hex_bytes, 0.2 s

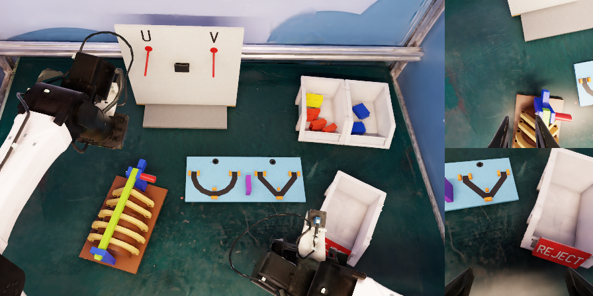R 201 768 180, 20 75 62, 97 -9 -21, 96. L -214 670 395, 0 93 37, 99 6 -16, 28. Camera 859, 3 88 48, 100 -3 0

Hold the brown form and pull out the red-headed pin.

8327168198818806FF00B7FC8B28E87C16FE860B94
